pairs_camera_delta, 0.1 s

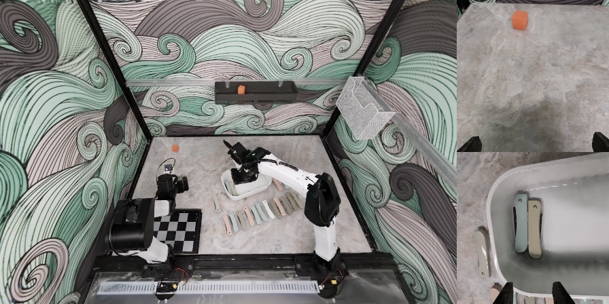R 48 135 866, -21 46 86, 95 -11 29, 34. L -271 141 948, -9 -32 94, 99 -11 6, 93. Camera 876, -1 -64 -76

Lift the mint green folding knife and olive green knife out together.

R: position x=-9 y=+2 z=+20 rotation rx=-2.9 ry=+0.2 rz=-0.8 grip=+12 | L: position x=+0 y=+0 z=+0 rotation rx=+0.0 ry=+0.0 rz=+0.1
